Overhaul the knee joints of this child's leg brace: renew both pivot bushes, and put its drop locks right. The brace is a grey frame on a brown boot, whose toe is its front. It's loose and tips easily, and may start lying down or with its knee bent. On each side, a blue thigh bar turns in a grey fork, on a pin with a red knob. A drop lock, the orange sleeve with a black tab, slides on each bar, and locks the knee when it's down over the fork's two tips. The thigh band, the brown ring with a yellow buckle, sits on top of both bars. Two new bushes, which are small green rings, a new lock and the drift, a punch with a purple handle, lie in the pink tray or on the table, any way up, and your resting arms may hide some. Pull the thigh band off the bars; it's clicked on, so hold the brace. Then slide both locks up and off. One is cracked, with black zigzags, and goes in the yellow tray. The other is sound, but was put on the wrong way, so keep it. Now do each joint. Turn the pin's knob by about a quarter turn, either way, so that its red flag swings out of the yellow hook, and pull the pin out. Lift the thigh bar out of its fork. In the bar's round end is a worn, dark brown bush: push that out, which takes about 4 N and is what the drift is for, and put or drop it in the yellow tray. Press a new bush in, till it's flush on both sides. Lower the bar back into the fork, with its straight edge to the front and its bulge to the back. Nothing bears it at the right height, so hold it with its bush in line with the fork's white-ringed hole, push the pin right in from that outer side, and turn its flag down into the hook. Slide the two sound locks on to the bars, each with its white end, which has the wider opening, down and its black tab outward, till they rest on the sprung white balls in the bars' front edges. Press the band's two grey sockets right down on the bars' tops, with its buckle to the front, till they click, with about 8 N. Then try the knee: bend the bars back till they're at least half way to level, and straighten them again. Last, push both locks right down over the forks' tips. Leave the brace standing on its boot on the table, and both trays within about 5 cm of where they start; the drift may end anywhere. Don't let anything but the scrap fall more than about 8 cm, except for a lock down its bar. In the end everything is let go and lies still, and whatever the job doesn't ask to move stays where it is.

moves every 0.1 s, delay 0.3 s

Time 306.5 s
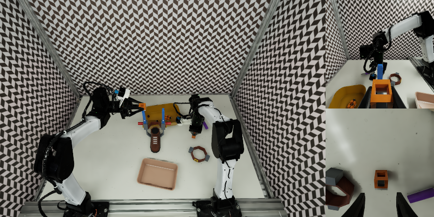C550 R542709377503600502525498597043 L474646371600502499499500400025

L499501505
L499501505
L499502504
L499503503
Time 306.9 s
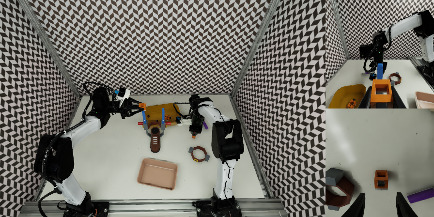C550 R542709377503600501525498597043 L474646372600503499499501400025

L499502502
hold
hold
hold
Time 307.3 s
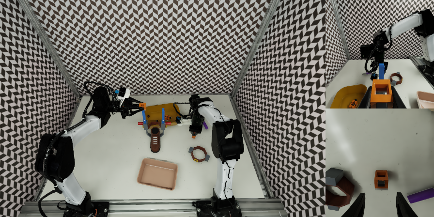C550 R542709377503600501525498597043 L474646372600503499499502400025

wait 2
L501501499500500501490
L502502498
L502502497
L502501498
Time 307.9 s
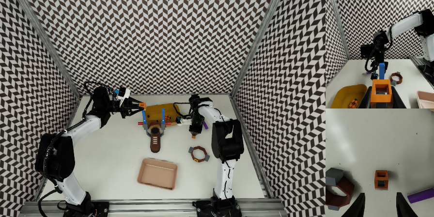C550 R542709377503600501525498597043 L474647373600503499499502400025

L501503498
L502505498
L502505498
L502509498
